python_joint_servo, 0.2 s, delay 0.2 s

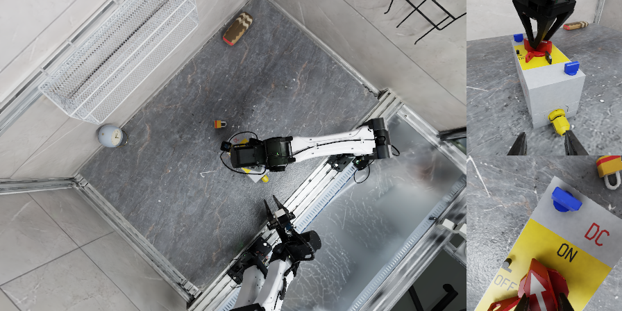R joints 50 112 97 -60 6 20, 296 13 130, 25 12 -96, 48 -88 1, 24. L joints -101 71 15 8 -75 -46, 119 78 115, 91 -35 -20, -36 -93 -1, 32. Camera 289 91 928, 5 -5 -100, -73 -68 0
right.servo_j([0.869, 1.958, 1.694, -1.050, 0.111, 0.353])
right.gripper.move(0.024)
left.servo_j([-1.756, 1.235, 0.259, 0.142, -1.304, -0.811])
left.gripper.move(0.032)

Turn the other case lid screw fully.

right.servo_j([0.870, 1.956, 1.684, -1.031, 0.111, 0.354])
right.gripper.move(0.021)
